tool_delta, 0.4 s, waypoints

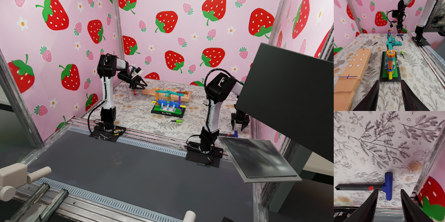R 433 819 979, 1 100 -2, 97 -2 -22, 48. L -156 695 1287, 90 33 -28, -30 0 -95, 44. Camera 872, 0 58 82, 100 0 0

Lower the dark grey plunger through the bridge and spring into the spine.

R509505514497505499501 L500500500500500500501
